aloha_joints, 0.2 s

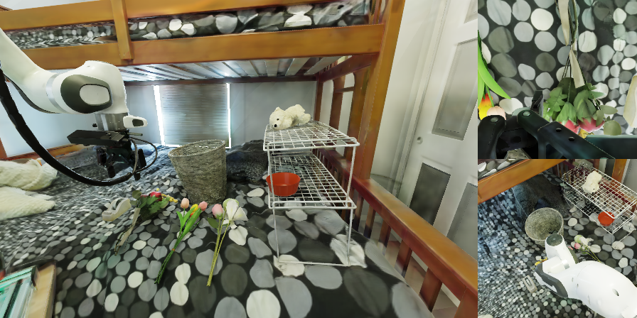R joints 8 -11 35 -148 14 142 -11, 327 305 228, 0 6 -100, -67 74 4, 88. Camera 241 -387 476, 61 73 -30, 76 -64 -1
[0.140, -0.193, 0.607, -2.579, 0.237, 2.471, -0.184, 1.00]

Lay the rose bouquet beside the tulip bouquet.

[0.133, -0.176, 0.611, -2.564, 0.234, 2.464, -0.195, 1.00]
